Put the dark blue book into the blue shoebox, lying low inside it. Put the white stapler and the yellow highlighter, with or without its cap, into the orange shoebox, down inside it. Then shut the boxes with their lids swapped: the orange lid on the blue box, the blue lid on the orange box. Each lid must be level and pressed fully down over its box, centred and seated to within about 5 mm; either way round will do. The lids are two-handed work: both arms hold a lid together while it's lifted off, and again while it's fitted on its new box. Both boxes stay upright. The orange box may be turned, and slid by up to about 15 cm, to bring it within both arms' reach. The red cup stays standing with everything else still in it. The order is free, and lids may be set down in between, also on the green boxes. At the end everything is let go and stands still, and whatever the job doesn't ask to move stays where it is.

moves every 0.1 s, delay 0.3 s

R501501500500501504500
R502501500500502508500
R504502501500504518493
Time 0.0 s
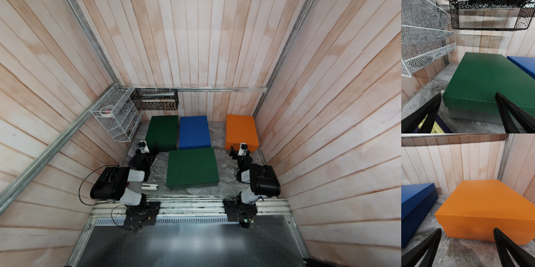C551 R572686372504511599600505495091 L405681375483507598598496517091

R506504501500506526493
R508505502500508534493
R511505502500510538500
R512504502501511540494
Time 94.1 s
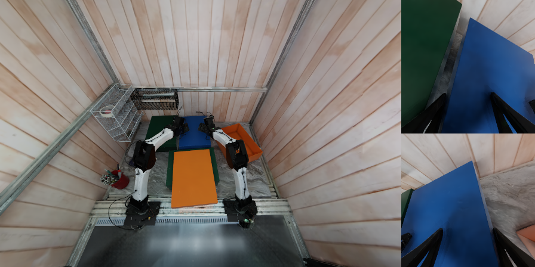C551 R510687421479563574592539492087 L465688418511572569590464524074

R467442486503488509500 L539458494501511492500
R469448485503487509500 L542472492499511492500
R471453484502487509500 L543486491498511493500
R471455484502487508500 L544490490498511493500
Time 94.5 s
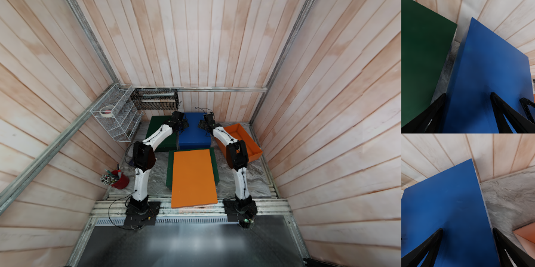C551 R510678422480563575592539491087 L465673419510570571590463524074

R471453485504487509500 L544489490498511492500
R469453487505487510500 L542488490499511492500
R470452488506487510500 L542484491500510491500
R471448488506487511500 L544482490500510491500
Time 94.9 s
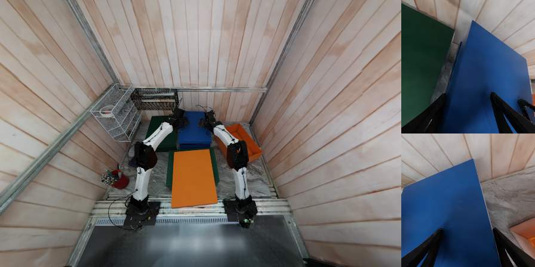C551 R512676421481566573592538490087 L466672419510572569590464524074

R470448489506487511500 L543482491501510491500
R469451488506486511500 L541485491501510491500
R467454487506486511500 L539488490500510491500
R465457487506486511500 L538489491500510491500
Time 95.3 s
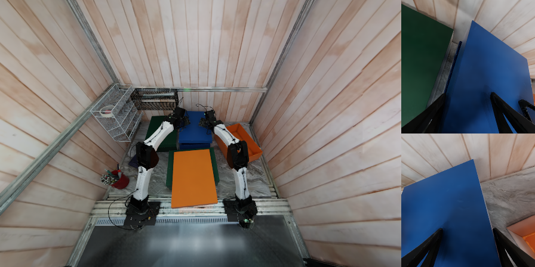C551 R513675421482566573592537489087 L467670419510572568590465525074

R465456487506486511500 L538488491501510491500
R465456487506487511500 L538489492501510491500
R466456488507487511500 L538489492501510491500
R466456488507487511500 L538489492501510491500
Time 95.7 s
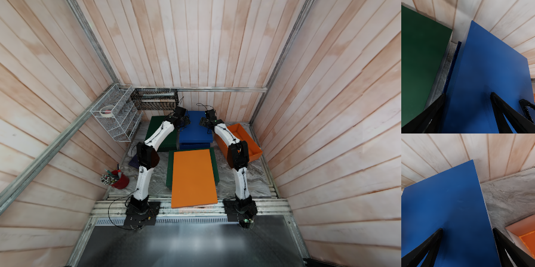C551 R513674421482567572592537489087 L468670419509573568590465525074

R465456488507487511500 L538489492501510491500
R466458488506487511500 L537490492501510491500
R466460489506487511500 L537492492501510491500
R466461489506487511500 L537492492501510491500
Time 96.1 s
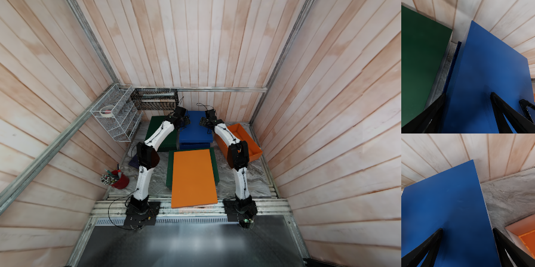C551 R514673421482566573592537490087 L468669419509573568590465525074

R466462489506487511500 L537492492501510491500
R466462489506487511500 L537492492501510491500
R472463487505487511500 L543482488502511488500
R479463485505486511500 L550472484504512486500
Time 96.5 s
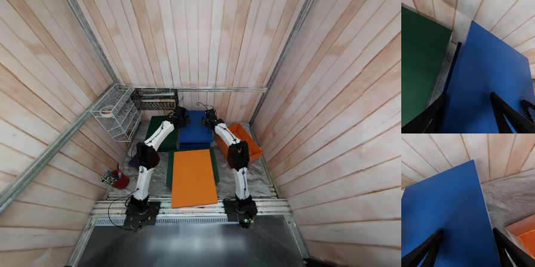C551 R514672421482566573593536490087 L468669419509573568590465525074

R490463483504485511500 L560464478505514483500
R498465480503483510500 L568456473507516481500
R489469482503484510500 L560457476507515482500
R487474481502483510500 L557451477508515480500
R490478479501482509500 L558449477509514479500
R484483480500482509500 L553452481508513480500
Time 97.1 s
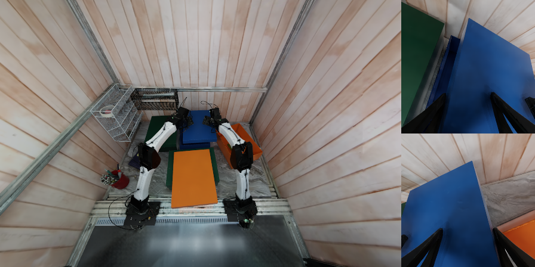C551 R522667420480565574592537492087 L477668415514572568590462522074

R493481479500483509500 L561450477509515479500
R485482481500484509500 L552453482508514480500
R485483478500483509500 L552452481509514480500
R493483478499483509500 L558451478510514478500
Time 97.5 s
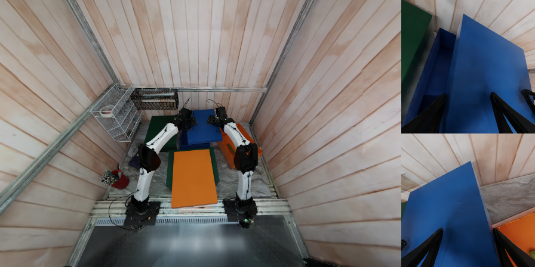C551 R528666419478565573593537494087 L483666411519571568588457519074

R488485478499483509500 L553453480509514480500
R496485478499483509500 L560451477510515478500
R494487477499483509500 L556450479510515478500
R500489475498482509500 L561451476511515476500
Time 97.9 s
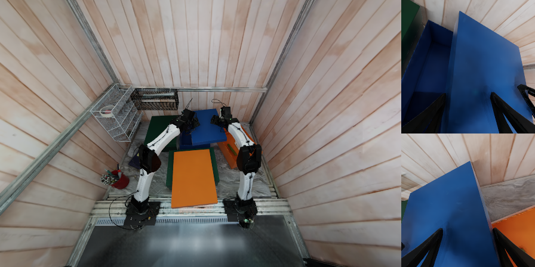C551 R535664417476564573593538497087 L490664408525569568586452516074

R491490477498483509500 L553451480511514478500
R496490476497483509500 L556450479511515477500
R493491476497484509500 L551448481511514478500
R501492475497483509500 L558448478512515477500
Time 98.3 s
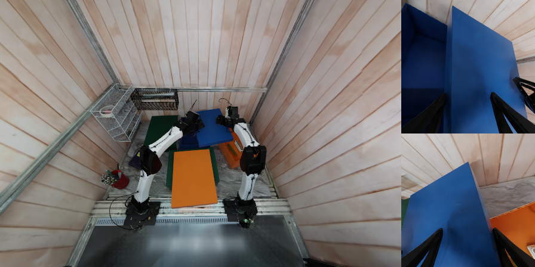C551 R545663416473564572592538500087 L501664403534565568583445511074

R492492476497484509500 L549448481512513479500
R497492475497484509500 L553449479512514478500
R494493476497484509500 L548449481511513478500
R500495472496484510500 L554453478511513478500
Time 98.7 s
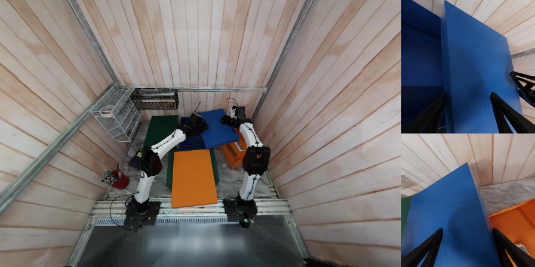C551 R553662415471563572592538503087 L508664400541562567580440506074

R506496468495484510500 L558458475511512479500
R503497467495485510500 L554462477510511480500
R503498464495485510500 L554467475510509482500
R502498462496485510500 L552473476509507483500
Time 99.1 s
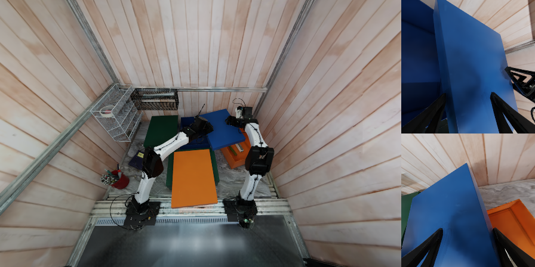C551 R562662414468563571592539507087 L518664396548557567576434502074

R499499463496486510500 L548477479508505485500
R502502462495486511500 L550479477508504485500
R503504462495487512500 L551478477508504485500
R498504465495487512500 L545475480508504485500
